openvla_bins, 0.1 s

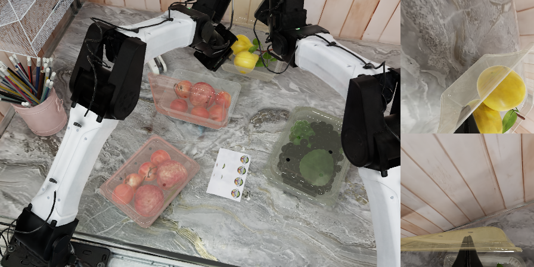R 189 -315 859, 11 -60 79, 85 47 24, 0. L 72 -203 934, 43 11 90, 66 -72 -23, 0. Camera 720, 1 -54 -84

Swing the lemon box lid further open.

128 127 129 128 128 128 0 128 128 128 128 128 127 0
